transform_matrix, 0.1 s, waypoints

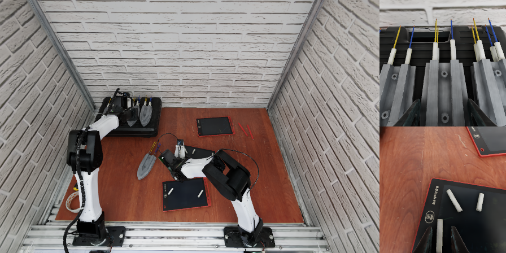R 366 -17 33, 76 -5 -65, -5 -100 2, 22. L 607 275 111, 75 1 -66, 0 -100 -1, 57. Camera -134 -58 910, 63 0 -78, 0 -100 1
right matrix: 0.649 -0.054 0.759 0.366 -0.023 -0.998 -0.052 -0.017 0.761 0.016 -0.649 0.033; gripper: 0.022
left matrix: 0.663 0.004 0.749 0.607 -0.003 -1.000 0.008 0.275 0.749 -0.007 -0.663 0.111; gripper: 0.057

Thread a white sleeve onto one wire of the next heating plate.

right matrix: 0.653 -0.056 0.755 0.366 -0.025 -0.998 -0.053 -0.017 0.757 0.015 -0.653 0.033
left matrix: 0.667 0.006 0.745 0.606 0.002 -1.000 0.006 0.274 0.745 -0.003 -0.667 0.127; gripper: 0.058
